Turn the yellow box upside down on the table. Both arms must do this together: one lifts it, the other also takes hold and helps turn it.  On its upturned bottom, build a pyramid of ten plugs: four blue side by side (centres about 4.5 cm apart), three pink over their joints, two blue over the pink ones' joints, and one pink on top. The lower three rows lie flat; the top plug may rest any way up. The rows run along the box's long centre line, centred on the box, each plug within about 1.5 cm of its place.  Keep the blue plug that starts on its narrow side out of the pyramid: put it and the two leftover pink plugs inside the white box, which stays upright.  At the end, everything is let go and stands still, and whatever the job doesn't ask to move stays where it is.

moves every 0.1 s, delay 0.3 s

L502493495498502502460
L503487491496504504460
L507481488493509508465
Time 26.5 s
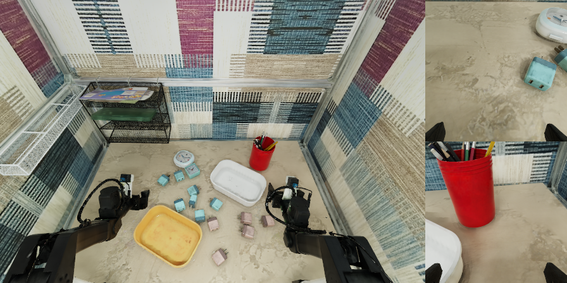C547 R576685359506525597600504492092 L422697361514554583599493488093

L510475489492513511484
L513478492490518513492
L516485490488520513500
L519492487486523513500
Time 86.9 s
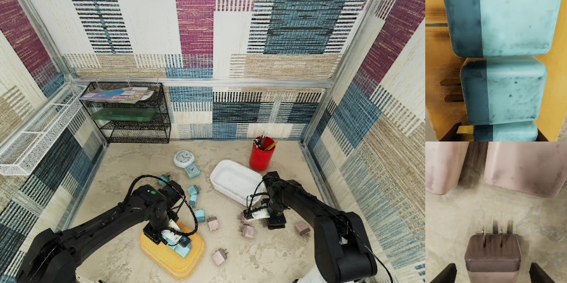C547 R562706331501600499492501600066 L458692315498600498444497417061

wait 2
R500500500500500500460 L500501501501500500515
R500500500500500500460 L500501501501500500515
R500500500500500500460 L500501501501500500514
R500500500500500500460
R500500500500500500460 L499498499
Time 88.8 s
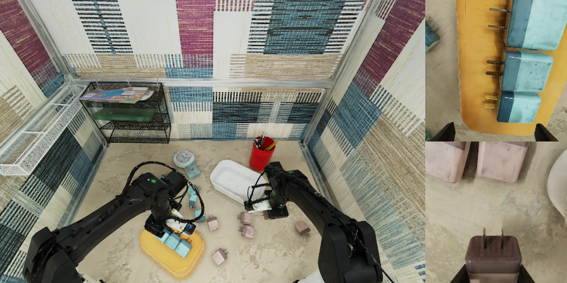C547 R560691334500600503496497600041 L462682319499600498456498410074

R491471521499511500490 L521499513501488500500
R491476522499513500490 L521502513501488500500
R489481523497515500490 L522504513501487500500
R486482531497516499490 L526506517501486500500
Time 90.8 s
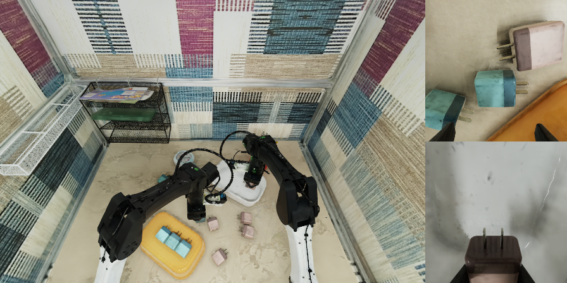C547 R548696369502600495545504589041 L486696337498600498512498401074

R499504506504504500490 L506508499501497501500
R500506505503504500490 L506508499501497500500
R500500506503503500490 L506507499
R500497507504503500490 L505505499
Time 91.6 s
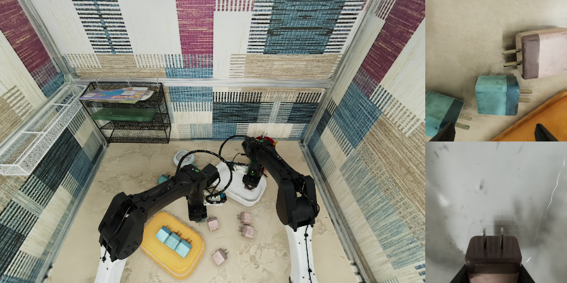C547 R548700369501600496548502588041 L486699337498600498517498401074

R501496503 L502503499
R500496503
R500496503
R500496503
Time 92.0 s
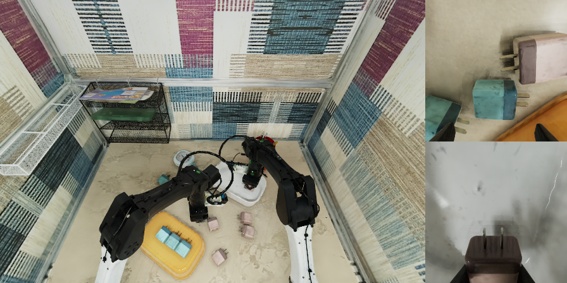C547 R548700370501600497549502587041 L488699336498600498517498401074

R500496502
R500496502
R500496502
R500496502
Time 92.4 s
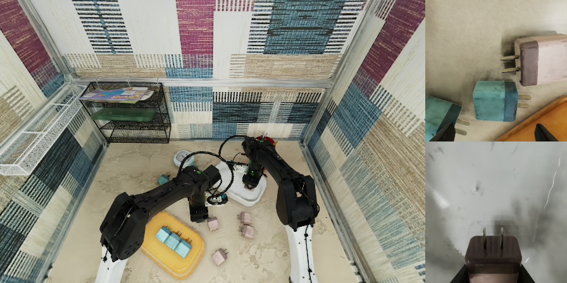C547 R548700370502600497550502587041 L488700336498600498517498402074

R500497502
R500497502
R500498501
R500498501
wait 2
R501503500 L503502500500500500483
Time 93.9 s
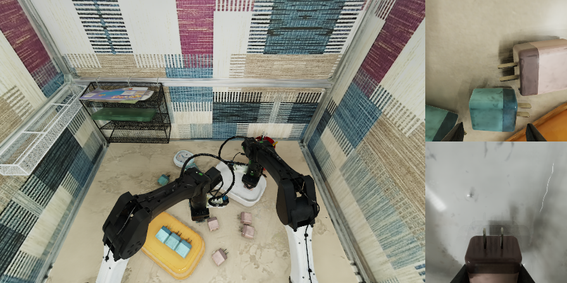C547 R547702371501600500550500587041 L489702336498600498517498401058

R502512495 L501508502
R502510494 L501505502
R502509494 L501502502
R502508494 L501501502
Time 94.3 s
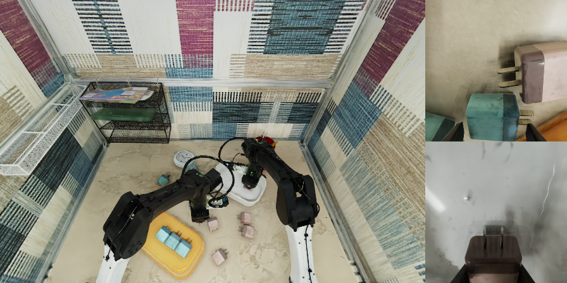C547 R547703371501600500550499587041 L489705336498600498517498401058

R502508494
R502508494
R502506495
R501503497
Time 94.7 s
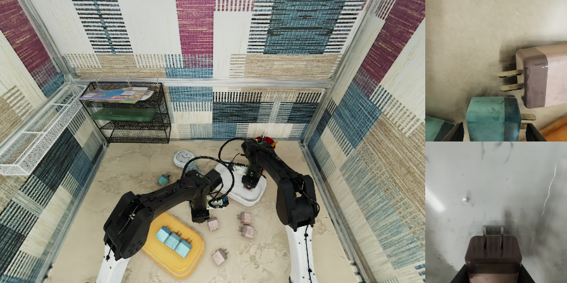C547 R547704371501600500550499587041 L489706336498600498517498401058

R500502499
hold
hold
hold
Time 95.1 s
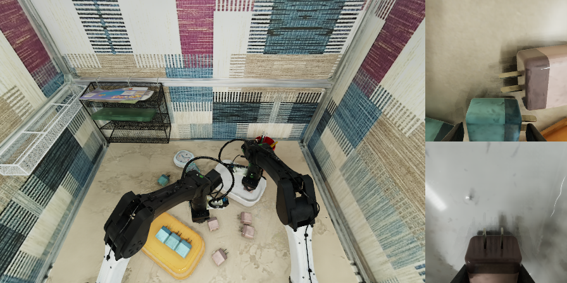C547 R548705370501600499550500587041 L489706336498600498517498401058

R500501499500500500516 L500500501500500500460
R500501499500500500516 L500500501500500500460
R500501500500500500515 L500499501500500500460
L500499501500500500460
L500500501500500500460
hold
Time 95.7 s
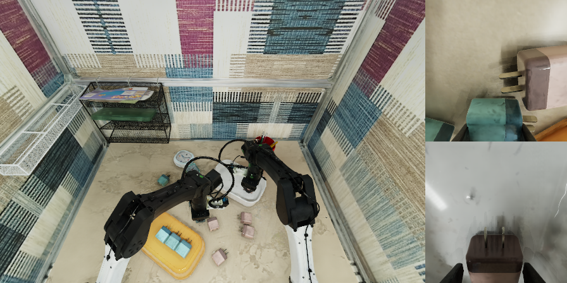C547 R548706370501600498550501587055 L489706336498600498517498401044

R501485495
R503472489
R504460490502504500500 L497490497
R505453491503509499500 L494481493
R502458494504516498500 L492467492500504500490
R500464497505521497500 L491454490500507499490
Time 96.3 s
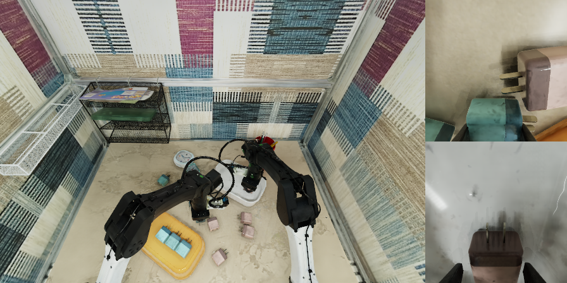C547 R548703369501600499550500587055 L489706336498600498517498401044

R496467489507525497500 L492445493502511498490
R491466480508526498500 L492441495503515497490
R488467471510526499500 L483446492502517497490
R488471469511527500500 L473453488501518499490
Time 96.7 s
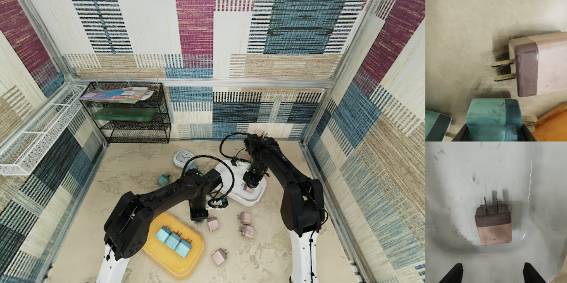C547 R549692368503600503561495579055 L487702335496600496515496401044

R489484470511528501500 L463458483500519500490
R490493474512529502500 L457462481500519500490
R493499486510522501500 L466473483500515500490
R493502490511522502500 L466476482500516500490
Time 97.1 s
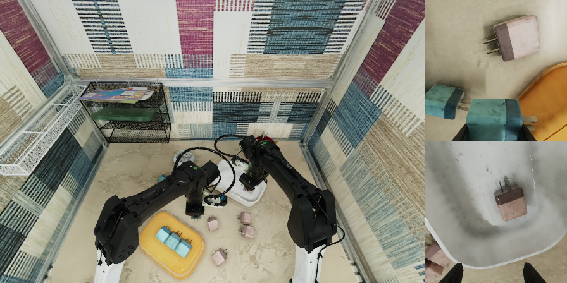C547 R545683358506599510577489563055 L485690334498600498500498400044

R491504490513523504500 L464479481500517499490
R494503491511518503500 L470483484500514499490
R491504491512519505500 L466481483501514499490
R490507493515521506500 L464482482501516498490
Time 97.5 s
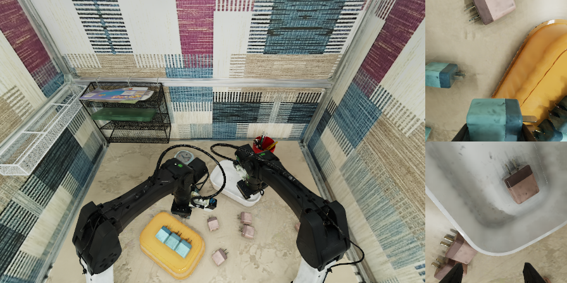C547 R542683349509598515588485545055 L475683331497600498485497401044

R492508494512517505500 L469487483501513499490
R491511492512517506500 L468488484501513499490
R491512495514518507500 L470490484501513499490
R492514492513517507500 L470493484500513499490
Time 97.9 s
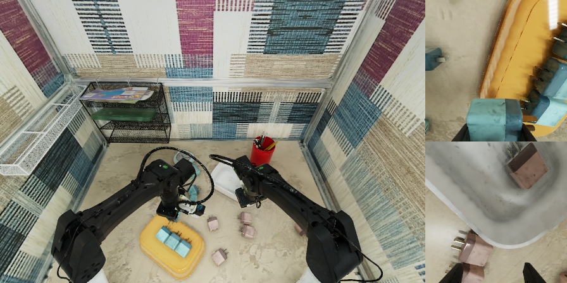C547 R540687342509597521595485529055 L465680327497600497474497404044

R493511496513517507500 L472494487501513498490
R494507503513517508500 L476495488501513498490
R496506505513516507500 L480497489501513498490
R497504505511514506500 L484497491502511498490
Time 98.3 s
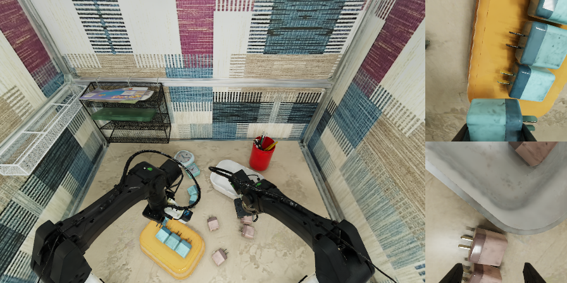C547 R539693336509596527598487515055 L456678324497600497464496407044

R497503505510512506500 L490498493502510498490
R498502504509512506500 L494499494502510498490
R499502503509512505500 L496500495502509498490
R498502502509511505500 L496501496502509498490
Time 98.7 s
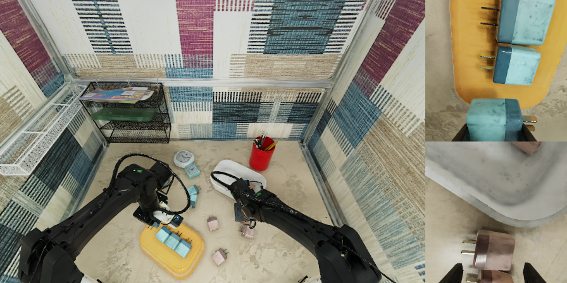C547 R538697334508594532600492501055 L450679322497600497455496411044

R498502502509511505500 L495501496502508498490
R499500504507508504500 L496498496502506498490
R499497506506506502500 L497496496502504498490
R498495508506504501500 L497495495502502498490
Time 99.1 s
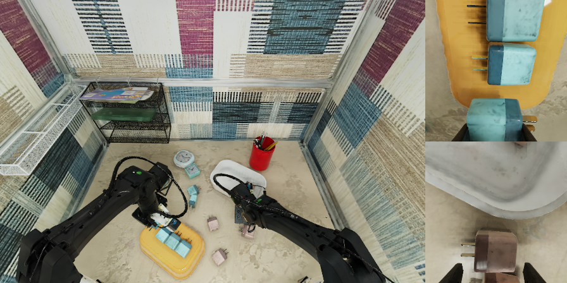C547 R538700332507593536599496490055 L449681322497600497447495415044

R499495507505503501500 L497495495
R499496506505502500500 L497495495
R499496505504502500500 L497495495
R499497504503502500500 L499497496
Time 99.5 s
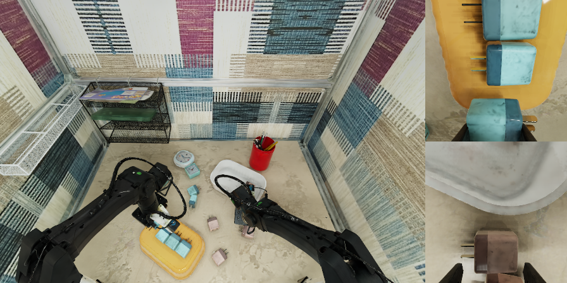C547 R538700332507592538599498487055 L449681323497600497445496416044

R500498503 L500500497
R500499502 L500501498
hold
hold
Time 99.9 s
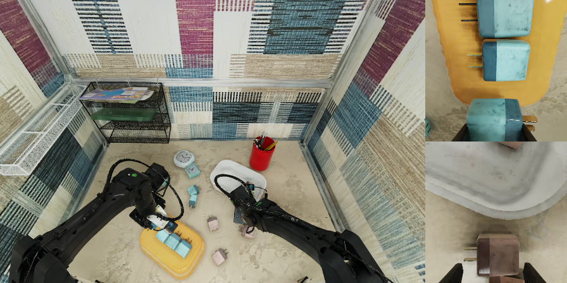C547 R538699333507591540599499485055 L448680322498600500445499417044

hold
hold
R499506501500500500530 L500507499
R498512502500500500530 L499513499
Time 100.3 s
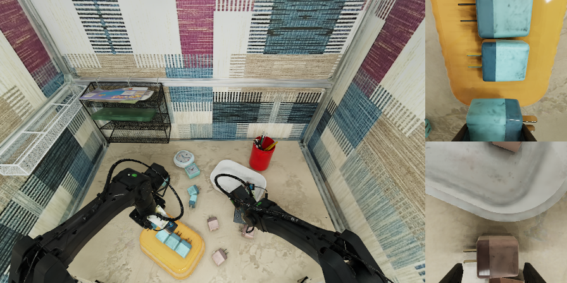C547 R538699334508591541599499484055 L448680322498600499444499417044

R498512501500500500516 L500512500
R499516500 L501511503
R500517499 L502510506
R501518499 L502511505
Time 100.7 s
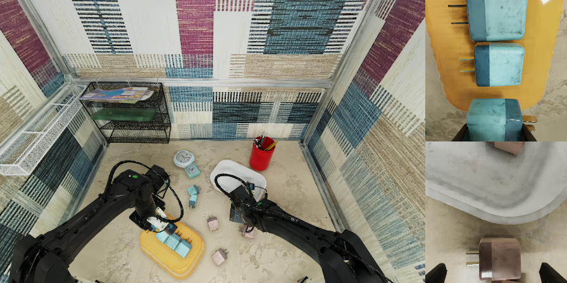C547 R537699334507590542599500484084 L448682320498600497445496417044

R501515498 L502507505
R501515498 L503506506
R501515499 L503507506
R501517498 L502509505
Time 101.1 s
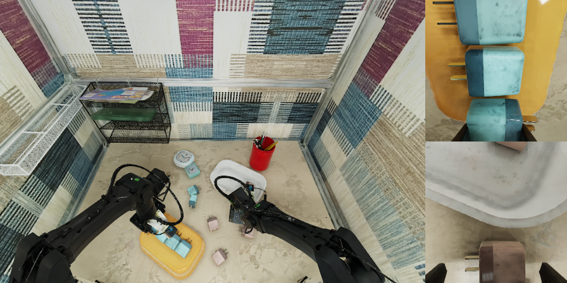C547 R537702334507590543599500484084 L447686320497600496445495417044

R501518498 L502509505
R501515498 L502506505
R501512498 L502504506
R501509498 L502502505
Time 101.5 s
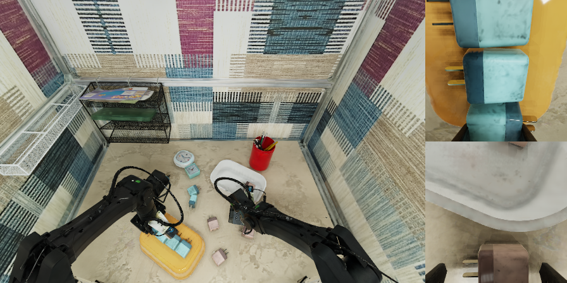C547 R537704335506590543599501484084 L447688320498600497445496417044

R502509497 L502501505
R502508497 L502501504
R502505497 L502501504
R501502499 L502501503
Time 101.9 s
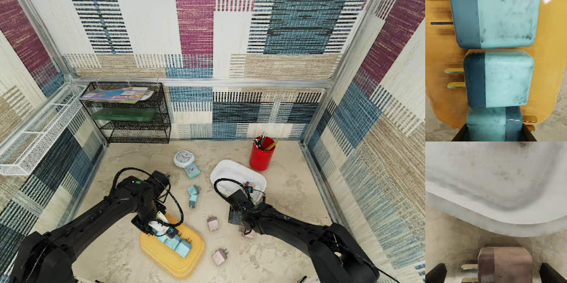C547 R537706335506590543599500484084 L448689320498600498445497417044

L501501502
hold
hold
hold
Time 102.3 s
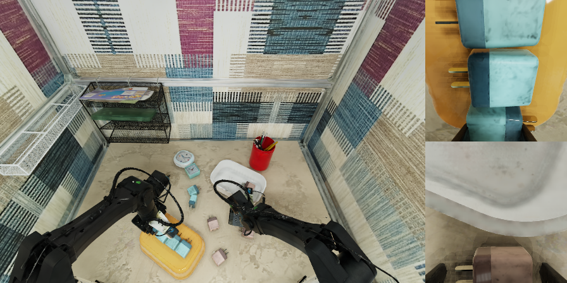C547 R537708334507591541599499484084 L448689321499600499445498417044

hold
R500500500500500500460 L500501500500501501514
R500500500500500500460 L500501500499501501514
R500500500500500500460 L500501500500500501513
R500500500500500500460
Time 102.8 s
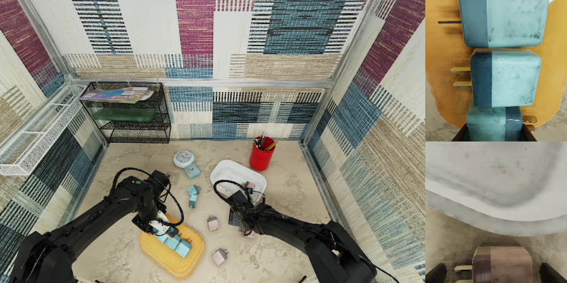C547 R537708334507591541599499484067 L448689321499600499445498417045

R500500500500500500460
R500500500500500500460
L497486495
L494473490
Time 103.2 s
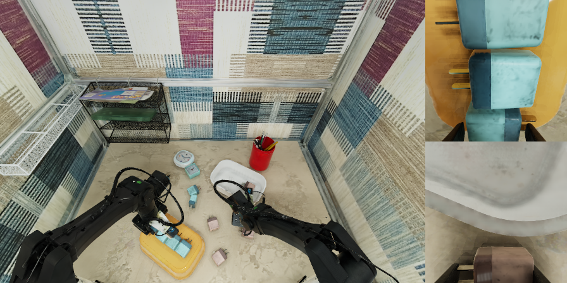C547 R537708334508591541599499484061 L448689321498600498444498417057

R502487495 L492464492501495500500
R504474490500499500490 L492458497504489498500
R493465486499493500490 L488467505504483498500
R481458486500487501490 L482478510503478498500
R468460487500482501490 L479487513502477499500
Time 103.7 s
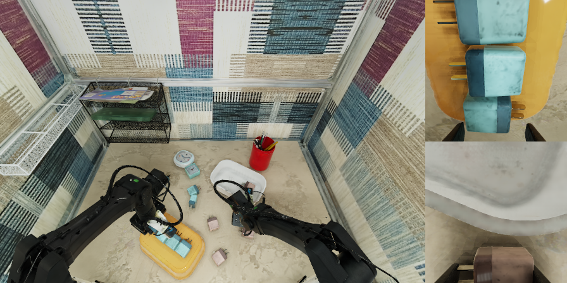C547 R538707333508591540599498484061 L447682320499600499446499416057

R463465486499479501490 L481490514503477499500
R467472487498481500490 L485492512503481499500
R467472487498482501490 L485493513503482499500
R465472487499481501490 L484493515503482498500
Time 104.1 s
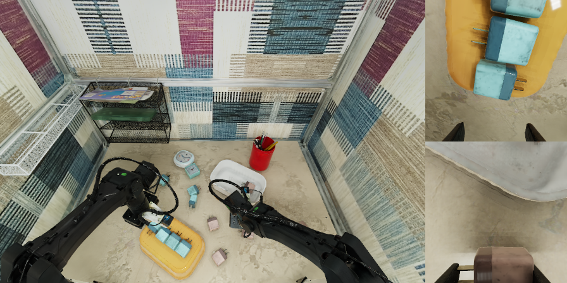C547 R532698330503591542600499495061 L442678323500600502463501407057

R465474487499482501490 L485493516503483498500
R463475486499481500490 L485494517504482498500
R462477486498481500490 L486494517504482498500
R463479486498482500490 L487494517504483498500
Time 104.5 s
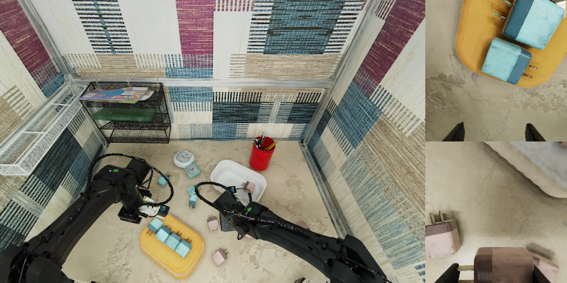C547 R521691326495591541599499514061 L437677326500600503480503402057

R462479486498481500490 L487493519505482498500
R461479485498481500490 L486493519505482498500
R461480485498481500490 L486493519505482498500
R460481484499481500490 L485493519505482498500
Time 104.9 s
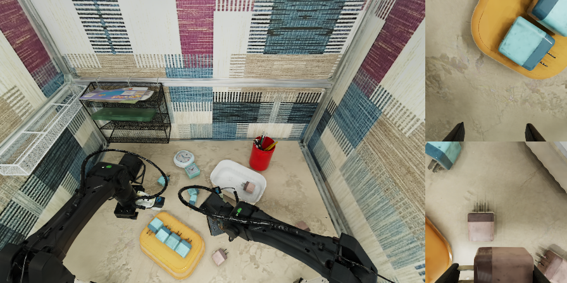C547 R509685323488591540595499531061 L432676329500600504496504400057

R459482483499481500490 L484493520505482498500
R458482483499481501490 L484494520505482498500
R457482483499481501490 L483493520505482498500
R457483483499481501490 L483493519506482498500
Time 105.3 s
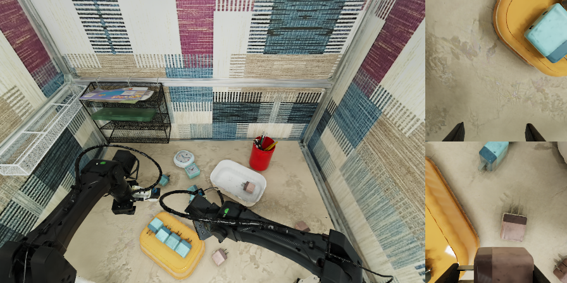C547 R496681318481591536587498549061 L427676334500600507515507401057

R456484483499481501490 L482493519506482498500
R458486484499482501490 L483493518506483498500
R463488486499484501490 L484494518506484498500
R469489488499486500490 L486494516506487499500
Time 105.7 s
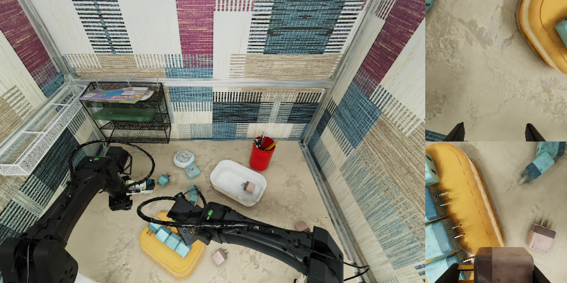C547 R484677315476591533579499561061 L422675337499600509530508405057

R474490490499488500490 L488494514505488499500
R478491491499489501490 L491494514505490499500
R484492493498491501490 L492494513505492499500
R487494494498491501490 L493498510505492499500
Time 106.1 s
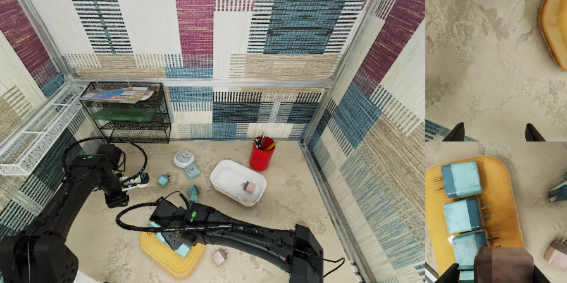C547 R472676312472591530570499572061 L418675340499599511543510410057

R487495495499491501490 L494500508505492499500
R487497496499491502490 L495502507505491499500
R486498496499491502490 L495504505505491498500
R485497497500491503490 L494504504505491498500
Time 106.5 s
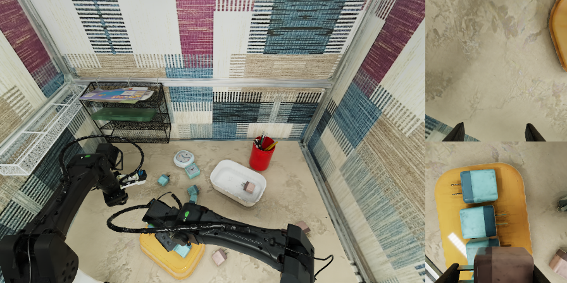C547 R468676311470592527565499576061 L416675342498599512549512414057

R483495497500491504490 L494502504506491499500
R484493498500492504490 L497498505506493499500
R486491498500494505490 L498494505506495499500
R487490499500495505490 L498491505506497499500
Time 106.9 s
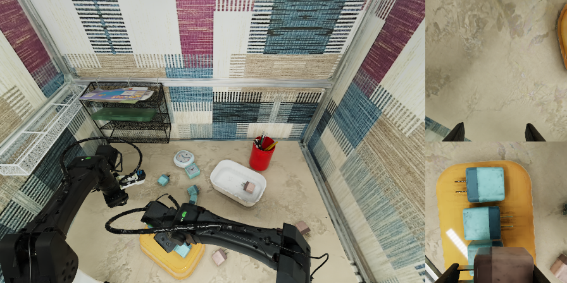C547 R467678310471592525561498580061 L414678342498599512555511417057

R489490498500496505490 L498492504506497499500
R490490498500497504490 L499492503505498499500
R490490498500497504490 L499492503505498500500
R491491499500497504490 L500493503504498500500
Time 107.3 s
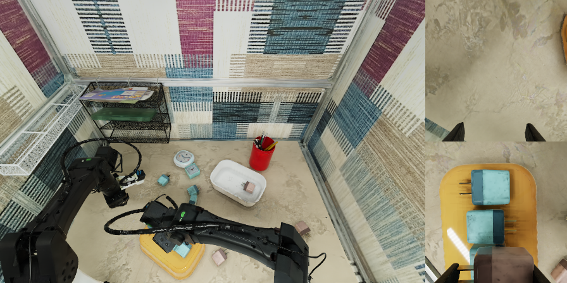C547 R466678310470592524558498581061 L414679342498599513558512419057

R494494499500498503490 L500496502503499500500
R497498499
hold
hold
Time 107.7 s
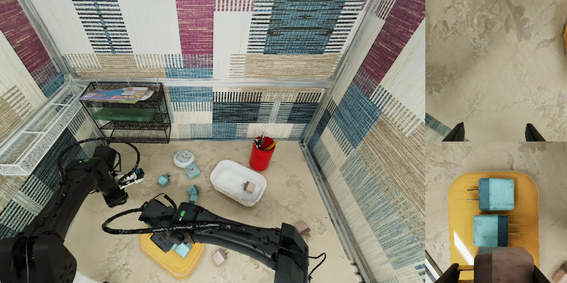C547 R464676310466591524556499583061 L414677343498599517559515421057

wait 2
R499505501
R499510500
R499514500
R501516499
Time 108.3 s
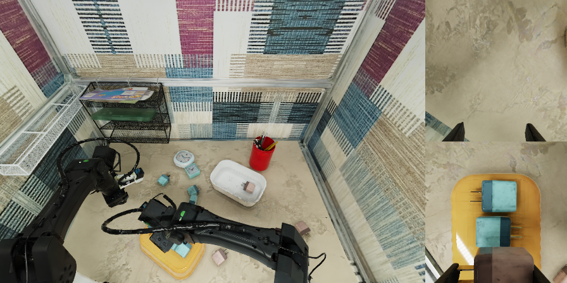C547 R463676310465591523556500583061 L414677343498598518559516421057

R503518499499500497490
R503518499499500497490
R504520499499501497490
R505522498499501497490
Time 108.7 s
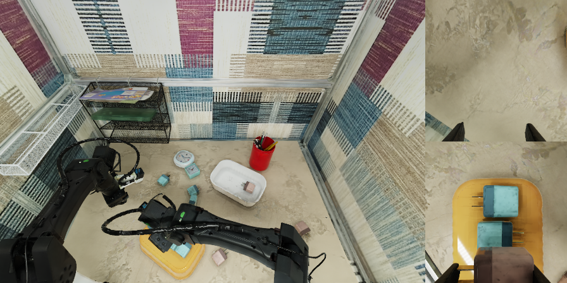C547 R462677310463590524556501583061 L414677343498598518559516421057

R505522498499500497490
R505517499499501497490
R504513499
R504511499
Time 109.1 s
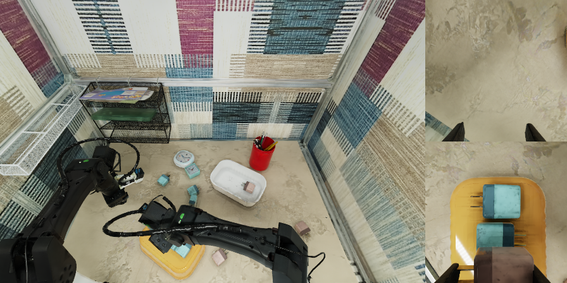C547 R461680310464590524556500583061 L414677343498598518559516421057

R505511499
R505511499
R505511499
R505510499
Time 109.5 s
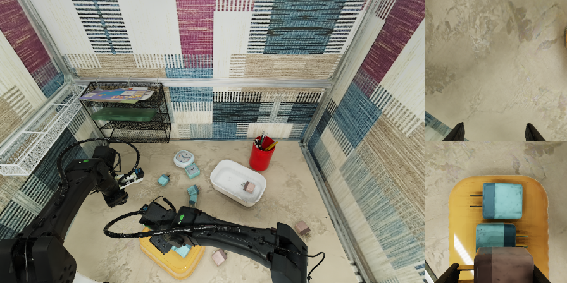C547 R461681310464590524555500583061 L414677343498598518559516421057

R504508500
R503504500
hold
hold
R500498501
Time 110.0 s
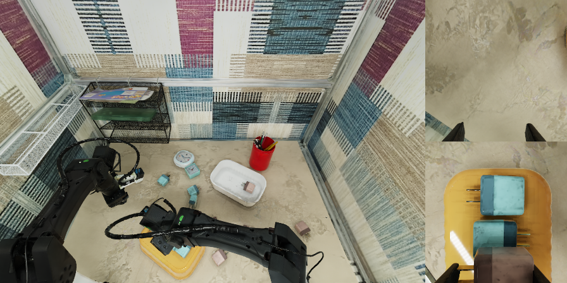C547 R462683310466591523555500583061 L414677343498598518559516421057

R500498501
R500498501
hold
hold
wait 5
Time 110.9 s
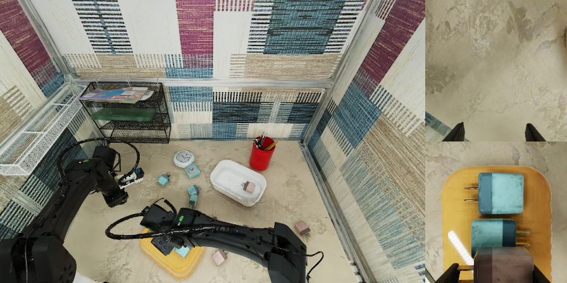C547 R463684310466591523556500583061 L414677343498598518559516421057

hold
R500499500500499501515
R500499500500499501515
R500499500500499501514
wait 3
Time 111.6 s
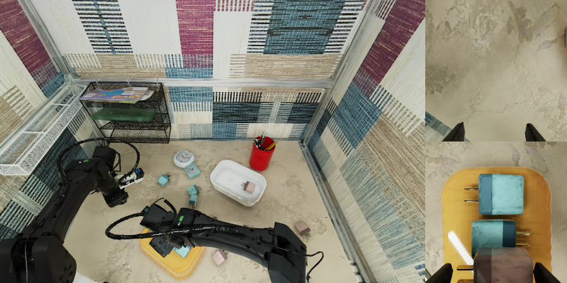C547 R462684310466591523556500583074 L414677343498598518559516421057

R507485498
R512470497
R515462500498506499500
R515457504497512499500
